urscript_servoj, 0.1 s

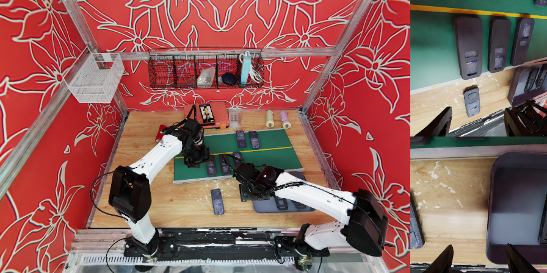R joints 53 83 57 -58 11 48, 184 -115 86, 20 -1 -98, 6 -100 2, 64. L joints -26 101 84 -61 23 -33, 305 80 140, 1 -45 -89, 7 -89 45, 61. Camera -99 63 864, 61 2 -79, 0 -100 -2
servoj([0.9229, 1.4420, 0.9956, -1.0141, 0.1846, 0.8404]) # right
rq_move(81) # right
servoj([-0.4586, 1.7614, 1.4742, -1.0564, 0.4003, -0.5718]) # left
rq_move(89) # left

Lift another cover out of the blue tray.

servoj([0.7546, 1.3323, 0.9282, -1.0812, 0.0999, 0.6633]) # right
rq_move(83) # right
servoj([-0.4539, 1.7776, 1.4814, -1.0523, 0.4078, -0.5665]) # left
rq_move(86) # left
